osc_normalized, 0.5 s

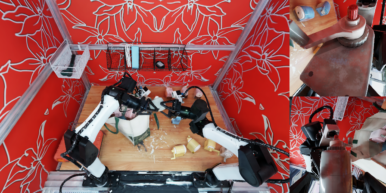R 285 -23 311, 21 97 8, 29 2 -96, 87. L 259 26 307, -11 -86 -50, -25 -46 85, 63. Camera -135 67 880, 65 0 -76, 0 -100 0

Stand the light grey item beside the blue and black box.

[0.000, -0.005, -0.001, -0.008, -0.003, 0.005, 0.75, 0.000, 0.000, 0.001, 0.002, 0.000, 0.000, 0.50]
